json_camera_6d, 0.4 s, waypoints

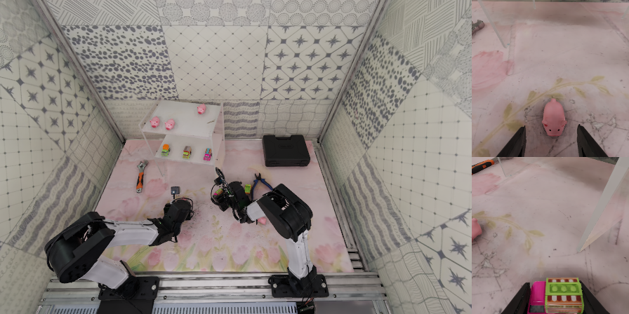R -81 174 982, -60 -13 79, 72 -52 46, 47. L -242 204 920, -9 -29 95, 100 -4 8, 52. Camera 903, 1 -63 -77
{"right": {"position": [-0.081, 0.174, 0.982], "rotation": [-0.348, -0.844, -0.407, 0.717, -0.520, 0.464], "gripper": 0.047}, "left": {"position": [-0.242, 0.204, 0.920], "rotation": [-0.018, -0.957, -0.291, 0.995, -0.045, 0.084], "gripper": 0.052}}

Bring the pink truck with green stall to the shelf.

{"right": {"position": [-0.093, 0.158, 0.974], "rotation": [-0.324, -0.816, -0.479, 0.702, -0.547, 0.457], "gripper": 0.037}, "left": {"position": [-0.245, 0.203, 0.918], "rotation": [-0.047, -0.951, -0.306, 0.993, -0.078, 0.087], "gripper": 0.051}}
